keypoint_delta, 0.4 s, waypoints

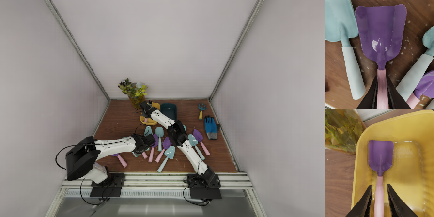R -159 744 556, -22 80 56, 95 30 -5, 35. L -183 776 247, -18 95 25, 81 0 59, 19. Camera 800, -1 77 64, 100 2 0

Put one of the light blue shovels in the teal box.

R587410430493507486504502497 L501450502483500488513500511
